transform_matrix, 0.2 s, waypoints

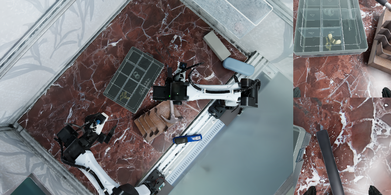R 259 -182 130, 20 -36 -91, -88 -47 -1, 60. L 378 175 165, 3 -74 -67, -99 -11 8, 95. Camera 265 17 1157, 5 -5 -100, -74 -67 0
right matrix: 0.431 -0.880 0.199 0.259 -0.804 -0.475 -0.357 -0.182 0.409 -0.006 -0.913 0.130; gripper: 0.060
left matrix: 0.130 -0.991 0.030 0.378 -0.663 -0.110 -0.740 0.175 0.737 0.076 -0.672 0.165; gripper: 0.095

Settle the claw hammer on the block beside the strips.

right matrix: 0.430 -0.880 0.200 0.259 -0.808 -0.474 -0.350 -0.180 0.403 -0.011 -0.915 0.131
left matrix: 0.131 -0.991 0.029 0.378 -0.663 -0.110 -0.741 0.175 0.737 0.077 -0.671 0.165
